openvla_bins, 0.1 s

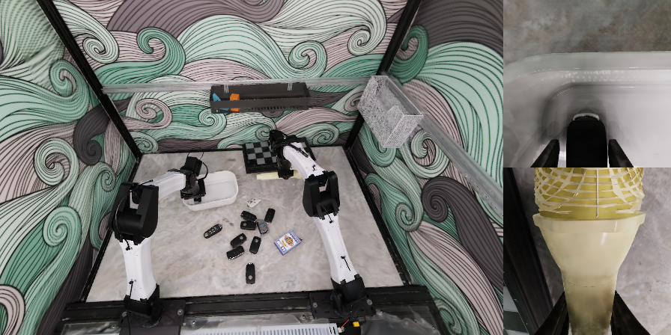R 158 32 1013, 18 47 86, 5 87 -49, 33. L -253 120 997, -7 34 94, 98 -17 13, 42. Camera 856, -2 -65 -76

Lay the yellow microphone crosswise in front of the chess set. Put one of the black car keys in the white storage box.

128 128 128 128 128 128 54 128 123 123 129 128 128 115
